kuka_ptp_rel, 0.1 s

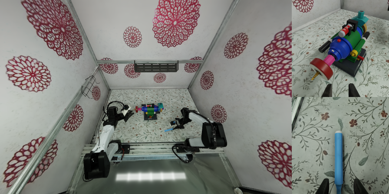R joints 0 81 41 -60 -36 -106, 171 -208 53, -11 57 -82, 98 22 2, 32. L joints 4 55 32 -13 52 30, 262 186 187, 53 -77 -36, -82 -57 0, 22. Camera -137 65 878, 65 -1 -76, -2 -100 0

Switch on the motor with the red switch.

R: PTP_REL {A1 1.67, A2 0.39, A3 -1.74, A4 3.08, A5 0.01, A6 1.70}
R: GRIP(32.3)
